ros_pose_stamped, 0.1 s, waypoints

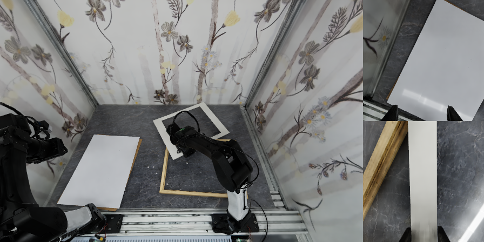R 342 -110 54, 28 -22 -93, -88 -45 -16, 24. L 227 449 248, 35 14 -93, 37 -93 0, 50. Camera -60 -60 803, 64 -1 -77, -1 -100 1
right_pose: {position: {x: 0.3425, y: -0.1104, z: 0.0541}, orientation: {x: 0.834, y: -0.522, z: 0.181, w: 0.020}}
right_gripper: {position: 0.0240}
left_pose: {position: {x: 0.2266, y: 0.4492, z: 0.2480}, orientation: {x: -0.964, y: -0.187, z: -0.187, w: 0.035}}
left_gripper: {position: 0.0497}

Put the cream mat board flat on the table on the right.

right_pose: {position: {x: 0.4125, y: -0.1724, z: 0.0580}, orientation: {x: 0.754, y: -0.628, z: 0.186, w: 0.053}}
right_gripper: {position: 0.0179}
left_pose: {position: {x: 0.2267, y: 0.4493, z: 0.2480}, orientation: {x: -0.963, y: -0.186, z: -0.189, w: 0.036}}
left_gripper: {position: 0.0500}
